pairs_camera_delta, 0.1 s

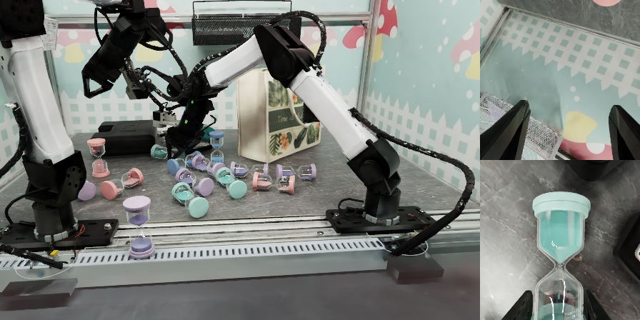R -186 -15 983, -44 76 49, 44 -30 85, 42. L -343 -178 797, -64 53 56, -7 68 -73, 64. Camera 346, 0 -94 -34

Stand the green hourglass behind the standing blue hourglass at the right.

R: position x=+0 y=-9 z=-4 rotation rx=+0.3 ry=+0.1 rz=-0.4 grip=-42 | L: position x=+0 y=+0 z=+0 grip=+1
